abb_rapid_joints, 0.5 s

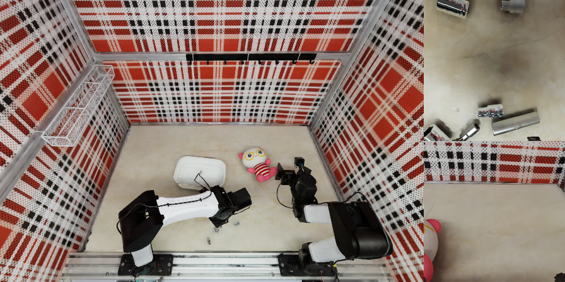R joints 3 85 16 57 5 -1, 379 -305 116, 97 -6 -22, -5 -100 4, 87. L joints -65 100 69 -53 -13 -105, 173 16 64, 24 0 -97, 64 -75 16, 41. Camera -114 51 886, 64 0 -77, 0 -100 0
T_ROB_R: MoveAbsJ [3.0,85.1,15.6,57.2,5.4,-1.1], vmax, fine, tool0;
T_ROB_R: g_MoveTo 86.6;
T_ROB_L: MoveAbsJ [-65.2,100.1,69.0,-52.9,-12.6,-105.5], vmax, fine, tool0;
T_ROB_L: g_MoveTo 41.4;

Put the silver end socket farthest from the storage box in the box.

T_ROB_L: MoveAbsJ [-54.6,101.9,67.0,-49.2,6.6,-95.2], vmax, fine, tool0;
T_ROB_L: g_MoveTo 41.8;
